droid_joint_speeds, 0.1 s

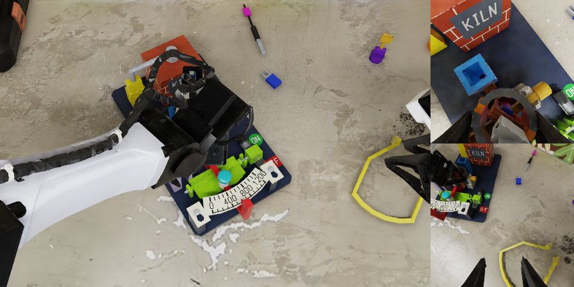R joints -14 57 49 -48 -36 -42, 261 -259 184, 56 47 -68, 64 -77 -1, 42. L joints -46 110 74 -26 -22 -37, 359 31 62, 56 -4 -83, -6 -100 0, 68. Camera 11 17 709, 46 -3 -89, -3 -100 2

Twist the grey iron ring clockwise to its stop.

[0.00, 0.00, 0.00, 0.00, 0.00, 0.00, 0.56, 0.01, 0.01, 0.01, 0.00, 0.00, 0.01, 0.28]
